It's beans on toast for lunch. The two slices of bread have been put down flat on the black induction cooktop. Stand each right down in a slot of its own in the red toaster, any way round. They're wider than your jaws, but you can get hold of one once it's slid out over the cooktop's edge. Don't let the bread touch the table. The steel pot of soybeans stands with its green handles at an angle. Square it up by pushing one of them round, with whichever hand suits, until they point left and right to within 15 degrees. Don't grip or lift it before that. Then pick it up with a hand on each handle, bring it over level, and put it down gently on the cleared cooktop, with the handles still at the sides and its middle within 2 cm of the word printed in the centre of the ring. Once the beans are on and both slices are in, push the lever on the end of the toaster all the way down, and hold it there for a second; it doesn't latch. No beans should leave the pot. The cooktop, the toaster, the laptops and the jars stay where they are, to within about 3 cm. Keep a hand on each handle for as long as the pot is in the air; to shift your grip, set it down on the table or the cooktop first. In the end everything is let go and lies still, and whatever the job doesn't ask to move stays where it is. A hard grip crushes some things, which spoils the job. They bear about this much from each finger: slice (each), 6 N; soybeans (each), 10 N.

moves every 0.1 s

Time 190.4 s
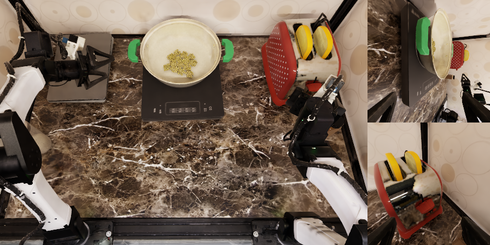C566 R597663347551527581585497447092 L441665370580543541547412501092

hold
hold
hold
hold
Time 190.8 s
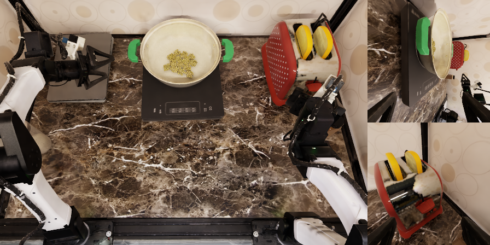C566 R597663347551528581585497447092 L441665370580543541547412501092

done
